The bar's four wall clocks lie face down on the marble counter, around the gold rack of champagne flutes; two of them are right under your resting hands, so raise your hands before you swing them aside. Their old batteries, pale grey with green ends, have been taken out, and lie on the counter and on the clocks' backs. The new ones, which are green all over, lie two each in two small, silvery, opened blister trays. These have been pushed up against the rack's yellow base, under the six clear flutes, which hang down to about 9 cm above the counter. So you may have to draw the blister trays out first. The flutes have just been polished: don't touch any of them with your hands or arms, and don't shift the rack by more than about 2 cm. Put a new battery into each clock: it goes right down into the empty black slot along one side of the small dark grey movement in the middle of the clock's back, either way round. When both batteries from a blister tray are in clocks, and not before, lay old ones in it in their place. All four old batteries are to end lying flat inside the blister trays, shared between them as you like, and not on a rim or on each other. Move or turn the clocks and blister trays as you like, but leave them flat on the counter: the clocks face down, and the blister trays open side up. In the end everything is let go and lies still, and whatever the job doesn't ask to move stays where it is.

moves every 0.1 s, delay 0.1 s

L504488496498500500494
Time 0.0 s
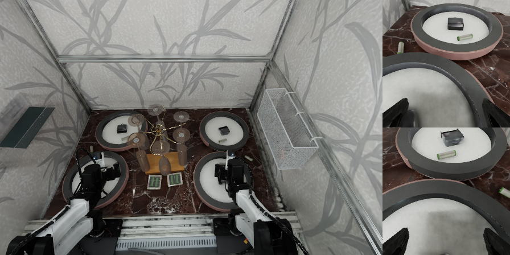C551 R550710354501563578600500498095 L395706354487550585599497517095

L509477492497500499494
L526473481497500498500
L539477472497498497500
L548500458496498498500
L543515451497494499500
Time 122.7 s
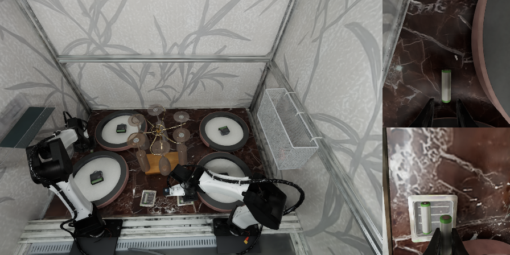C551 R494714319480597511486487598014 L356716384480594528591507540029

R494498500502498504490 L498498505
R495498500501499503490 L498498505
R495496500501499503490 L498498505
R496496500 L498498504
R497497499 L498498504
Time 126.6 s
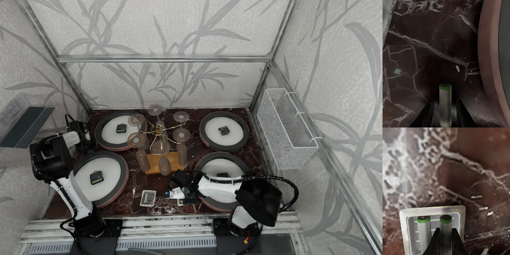C551 R493721319478597513489484598014 L355723387481593531592506539029

R499499500499500501506 L500499500500501500471
L500499500500501500487
L500499500500500500487
L500499500500500500487
hold
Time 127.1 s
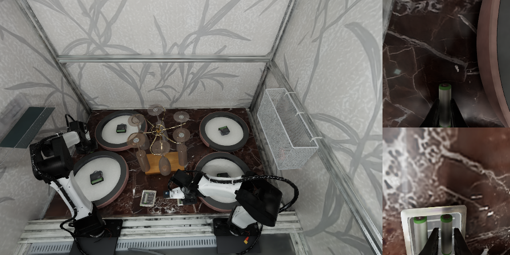C551 R493721319478597513489484598019 L355723387481593531592506539014

hold
hold
hold
hold
hold
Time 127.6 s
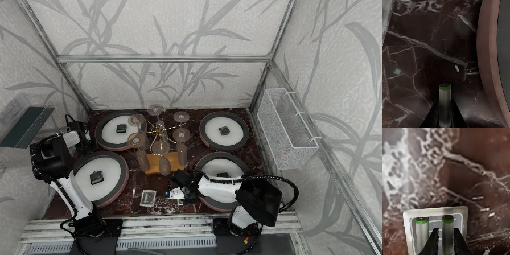C551 R493721318477597512489485598019 L355723387481593531592506539013

R500492501 L500494500
R500485501 L500489500
R502472501 L502476498503501503490
R504460501 L504463496505502506490
R524451502497511500540 L507448493509503510490
R545447502493523498540 L510439492512504513490
R569456505488535496522 L514443489512505515490
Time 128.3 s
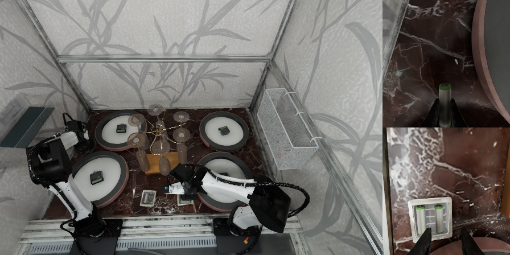C551 R496706321474596515498484599058 L356714384477591536592508537014

R580465505485542495500 L517451488512505516490
R577480507486551498500 L522461480509505516490
R566488508488556501500 L526466474507505515490
R555492513492560503500 L530471469505505513490
R550493520495562505500 L532476466503504511490
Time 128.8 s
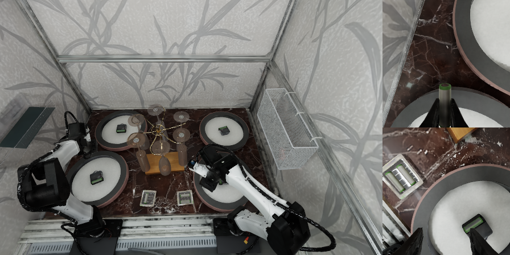C551 R522696328483597518555495584059 L366702375469584545593518531014

R542493522497557504500 L534484462500503508490
R535491522499550503500 L536491458498502506490
R523492516500535502500 L537497455497500502490
R515495510500524501500 L537500453497499500490
R509497505500514500500 L537501454498499498490
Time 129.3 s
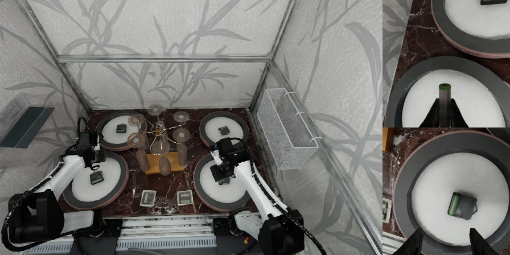C551 R536694336490597523593501536059 L383697360468582548595524521014

R506497503500508499500 L537503453498499496490
R504497502500504499500 L537504455500499494490
R504497502500503498500 L536505456501499493490
R503498502 L535507458503499492490
R504498501 L534508461504499492490
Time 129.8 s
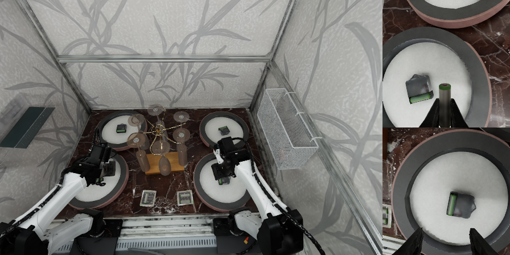C551 R537694336490597523596503528059 L401698344479584550598517513014

R503498500 L532509464506499491490
R502499500 L530509467507499491490
L527510470507499492490
L526511474507499492490
L525510477507499493490
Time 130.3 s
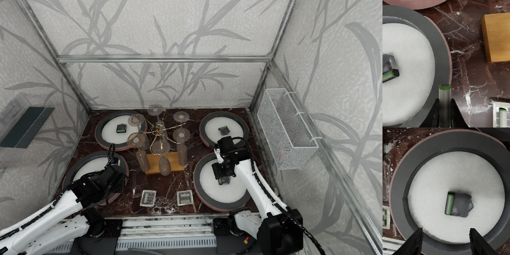C551 R538693337493597523596501526059 L418701330497582557600503502014

L525509479507498493490
L525506483507498494490
L525505486506497495490
L526504490504497495490
L529501493504497495490
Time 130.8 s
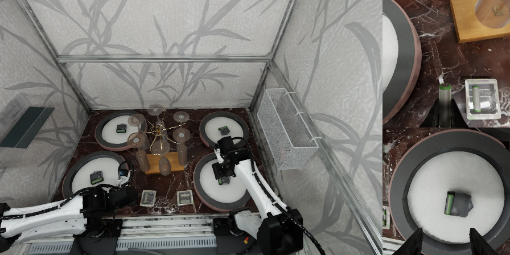C551 R538693337493597523597501526059 L432706319507581558600497492014

L533498496502497495490
L539495498501498494490
L542494501499497494490
L541496501496497496490
L536501500495498497490
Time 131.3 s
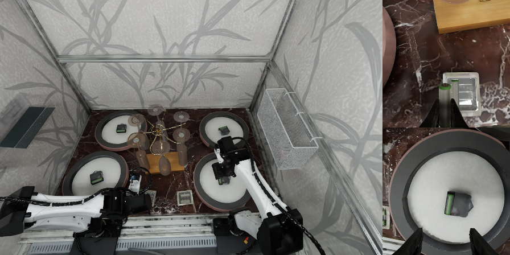C551 R538693337493597523597501526059 L444709316506583555600497493014

L530507499495499497490
L518513499497499498490
L511515499
L508508500
L504504500
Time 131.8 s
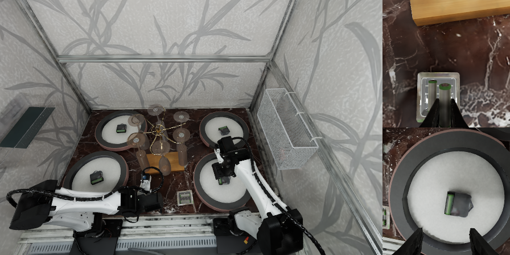C551 R538693337493597523597501526059 L453714316506586550600496494014

L499502499
L497502499
L495503499
L495503499
L495502499
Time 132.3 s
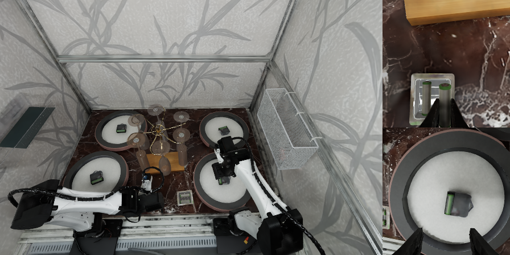C551 R538693337493597523597501526059 L454715316508586550600494494014

L497501500
L498500500
L498500500
L498500500
L498500500
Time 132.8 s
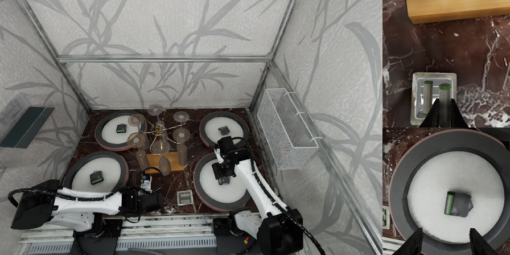C551 R538693337493597523597501526059 L453715316508586550600494495014

L498499501
L498499501
hold
hold
hold
hold
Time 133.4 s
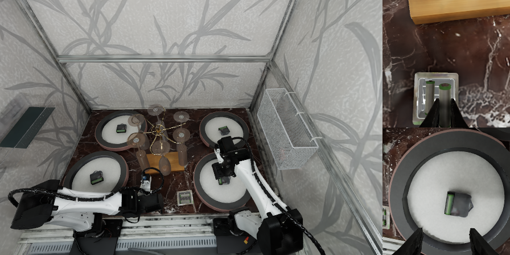C551 R538693337493597523597501526059 L453715316507586551600495495014

hold
L499503499500501499490
L497507499500503499490
L498508499
L503504500500502498490
L508501501500502496490
L508501501500501496490
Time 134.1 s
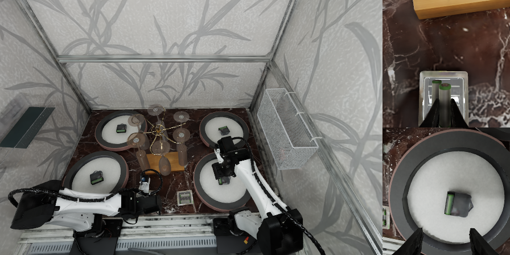C551 R538693337493597523597501526059 L450718315505586551600497494014

L506503500500501497490
L505504500
L504506500
L504507500
L506508500
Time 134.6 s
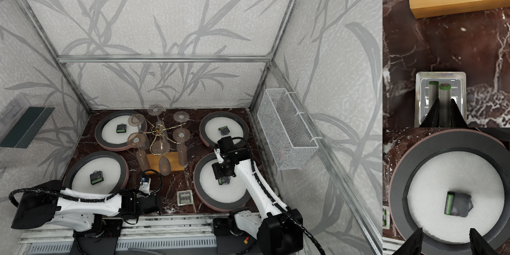C551 R538693337493597523597501526059 L451719316507586551600496494014

L507509501
L507507500
L505505500
L505501500
L504500500
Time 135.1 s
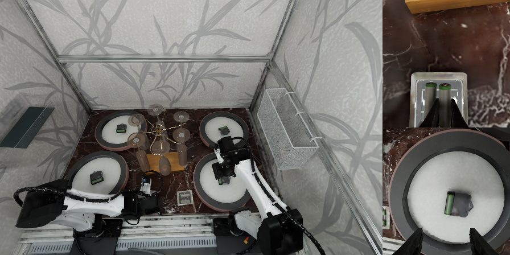C551 R538693337493597523597501526059 L451721316507586551600496494014

L504501500
L504501500
L503500500
L502501499
hold
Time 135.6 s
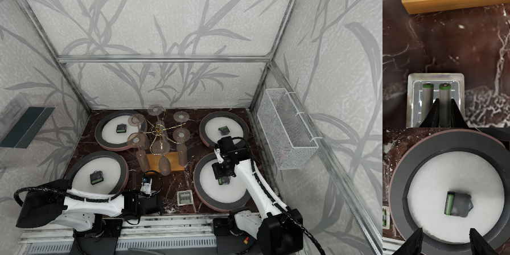C551 R538693337493597523597501526059 L452721316508586551600495493014

hold
hold
L500500499499500500514
L500500499499500500506
hold
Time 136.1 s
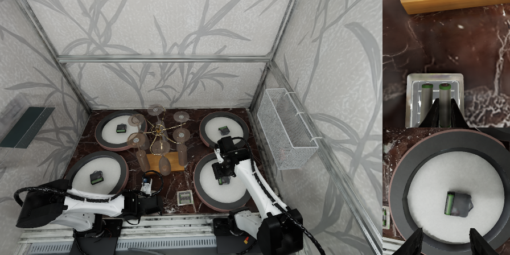C551 R538693337493597523597501526059 L452721316508585551600494493018

hold
hold
hold
hold
hold
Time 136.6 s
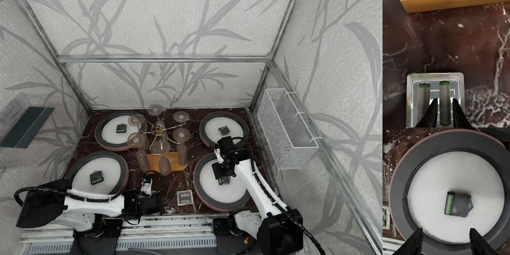C551 R538693337493597523597501526059 L453722316508586551600494493019

L500493500
L500486500
L501474501
L504463502
L497456503503499498540
L487455503504498499540
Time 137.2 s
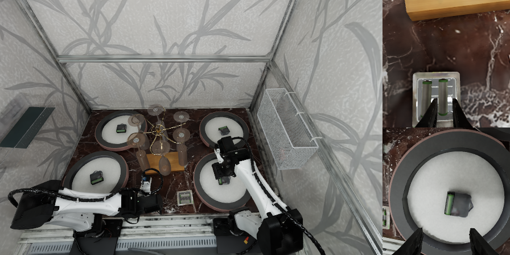C551 R538693337493597523597501526059 L453715316509586550600494493029

L470461503507498500522
L458465505511498501500
L450475510512496502500
L443486514511495505500
L443495519508493508500
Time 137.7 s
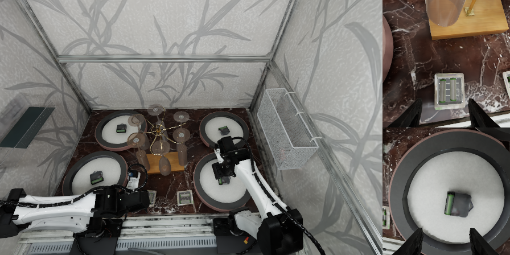C551 R538693337493597523597501526059 L443701316514581557599488494060

L445497523506492509500
L448497526502492511500
L451498526500493512500
L455495526496495512500
L459493525493497512500
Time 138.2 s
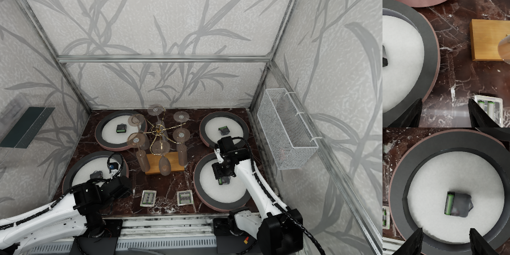C551 R538693337493597523597501526059 L421699327496579561599496511060

L465490526493499511500
L473486529494501509500
L482486527496503506500
L487486525499504504500
L496487519503504501500
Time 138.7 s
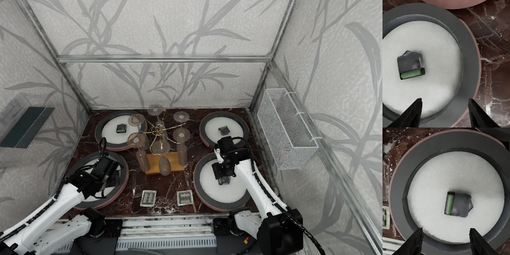C551 R538693337493597523597501526059 L404699334478585548597514520060

L502487515505504500500
L505487513506503498500
L504488512506501498500
L504488512506501498500
L504488512506500497500
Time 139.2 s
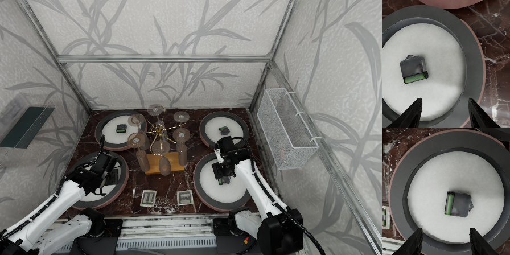C551 R538693337493597523597501526059 L403699335478586547597516516060

L503489511505500498500
L502493507504499498500
L501497503
hold
hold
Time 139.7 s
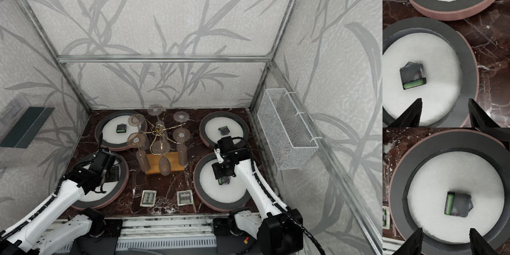C551 R538693337493597523597501526059 L404696338480584551598514517060

hold
hold
hold
hold
hold
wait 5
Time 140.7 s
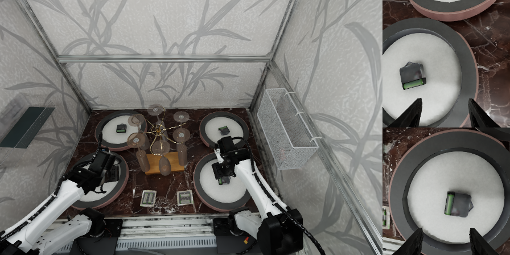C551 R538693337493597523597501526059 L404696339480583551598513517060

hold
hold
hold
hold
hold
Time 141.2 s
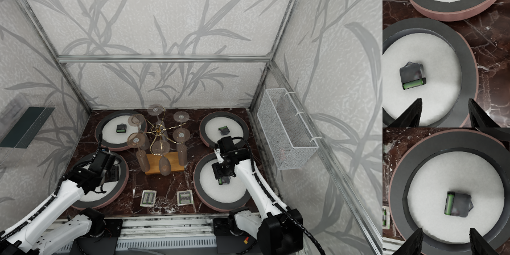C551 R538693337493597523597501526059 L404696339480583551598513517060

done
